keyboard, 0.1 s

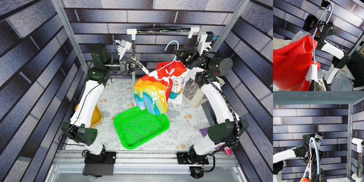R 183 266 437, -95 -31 9, 8 3 100, 4. L 24 331 416, 100 -2 -5, -5 -42 -91, 12. Camera 865, 1 78 62, 100 -2 0

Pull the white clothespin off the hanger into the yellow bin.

R> r1 w1 i1 e1 j1 x4 L> x12
